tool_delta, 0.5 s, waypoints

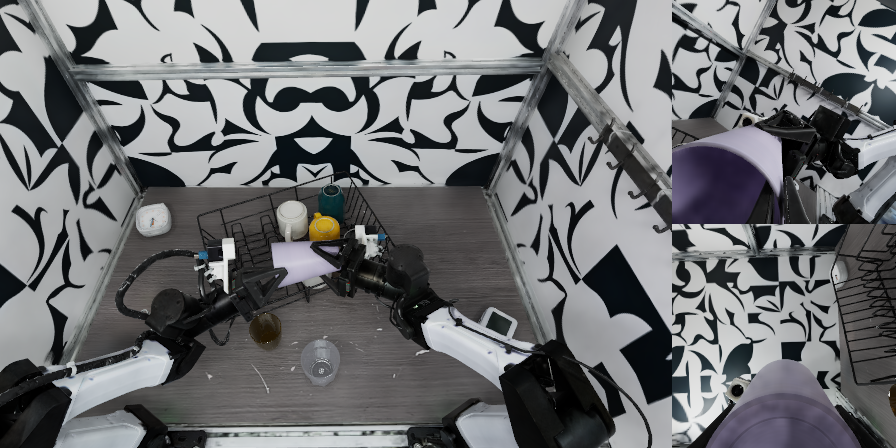R -34 620 415, -91 3 41, 2 100 -2, 72. L -103 596 366, 88 -24 41, 25 -50 -83, 5. Camera 889, 0 78 63, 100 0 0

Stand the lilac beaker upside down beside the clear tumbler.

R501495501501501499459 L501502500499500499532
